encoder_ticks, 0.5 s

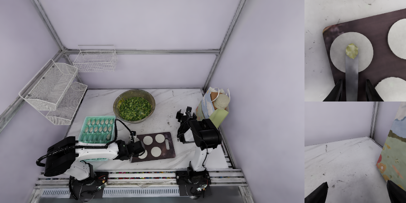R joints 6 105 24 68 25 4, 412 -328 83, 92 -33 -19, -33 -94 2, 93. L joints -69 88 45 -33 -25 -58, 164 61 27, 45 -6 -89, -13 -99 0, 32. Camera -131 -60 876, 64 -1 -77, -1 -100 0
2113,3242,2326,2826,2336,2094,93,1266,3049,2554,1674,1768,1384,32

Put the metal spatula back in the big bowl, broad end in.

2113,3242,2326,2826,2336,2094,93,1269,3052,2545,1681,1773,1390,22
